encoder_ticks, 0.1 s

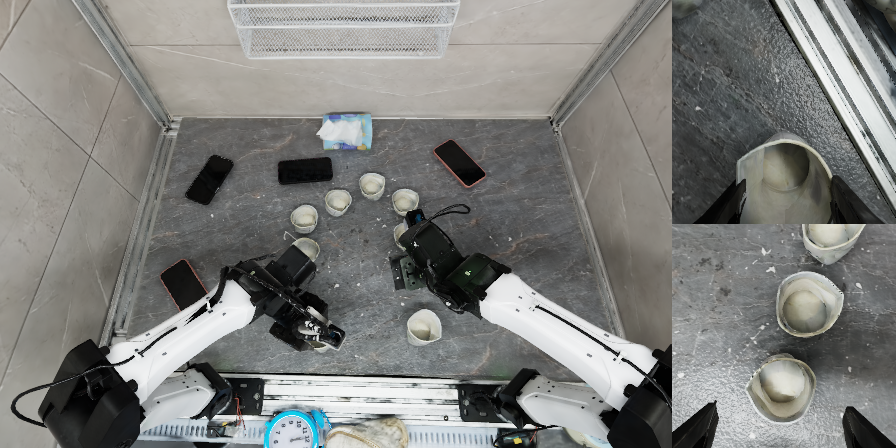R joints 42 82 54 -36 13 23, 274 -114 101, 46 12 -88, 26 -97 1, 79. L joints -40 79 46 -52 30 77, 125 96 75, -26 -43 -86, -88 48 2, 57. Camera 23 36 842, 42 3 -91, 2 -100 -2
2523,2980,2659,1637,2195,2313,79,1593,2943,2575,1455,2385,2923,57

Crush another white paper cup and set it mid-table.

2523,2960,2660,1624,2196,2313,80,1593,2941,2585,1444,2378,2925,52
